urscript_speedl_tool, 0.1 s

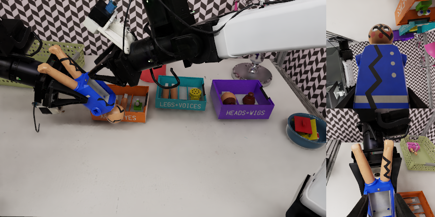R -126 254 420, -90 41 16, 13 -11 99, 38. L -166 312 428, 92 38 5, 0 -13 99, 60. Camera 480, 2 65 76, 100 -3 0

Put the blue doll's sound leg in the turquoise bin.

speedl(in_tool([-0.022, -0.029, 0.085, 0.26, 0.06, -0.15]), a=5) # right
rq_move(151) # right
speedl(in_tool([-0.003, 0.003, -0.002, -0.06, -0.02, 0.02]), a=5) # left
rq_move(204) # left
